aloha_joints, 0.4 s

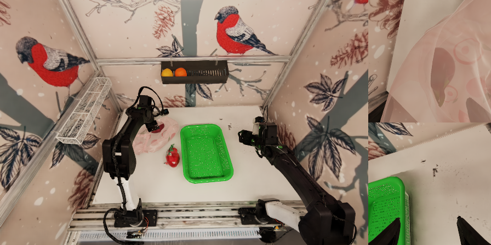R joints 3 66 49 -22 -2 17, 352 -275 189, 77 9 -63, -9 -96 -25, 72. L joints -5 112 99 -44 1 65, 501 254 155, 53 -5 -85, -81 -35 -48, 94. Camera -105 62 864, 64 0 -77, -2 -100 -1
[-0.092, 1.960, 1.723, -0.760, 0.025, 1.134, 0.99, 0.058, 1.150, 0.862, -0.381, -0.044, 0.296, 0.77]

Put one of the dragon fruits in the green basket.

[-0.092, 1.955, 1.719, -0.789, 0.012, 1.143, 1.00, 0.062, 1.151, 0.868, -0.394, -0.047, 0.297, 0.76]
